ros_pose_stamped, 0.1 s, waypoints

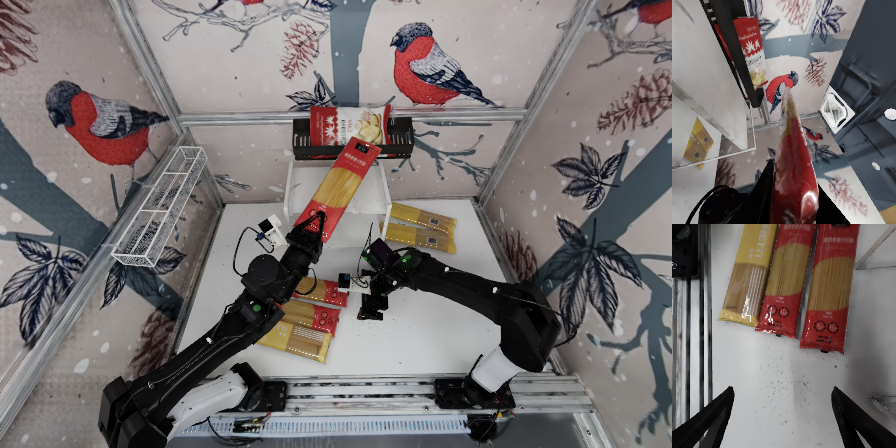R 221 -8 126, -2 46 -89, 100 -7 -6, 94. L 292 96 420, 86 -46 23, -25 1 97, 26. Camera -118 58 900, 64 0 -77, -1 -100 -1
right_pose: {position: {x: 0.2213, y: -0.0081, z: 0.1265}, orientation: {x: -0.714, y: -0.658, z: -0.155, w: 0.182}}
right_gripper: {position: 0.0938}
left_pose: {position: {x: 0.2924, y: 0.0964, z: 0.4199}, orientation: {x: 0.550, y: 0.288, z: 0.440, w: 0.649}}
left_gripper: {position: 0.0257}

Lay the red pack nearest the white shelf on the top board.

right_pose: {position: {x: 0.2618, y: 0.0320, z: 0.1033}, orientation: {x: -0.726, y: -0.639, z: -0.187, w: 0.174}}
right_gripper: {position: 0.0940}
left_pose: {position: {x: 0.3190, y: 0.1163, z: 0.4267}, orientation: {x: 0.523, y: 0.380, z: 0.470, w: 0.601}}
left_gripper: {position: 0.0000}
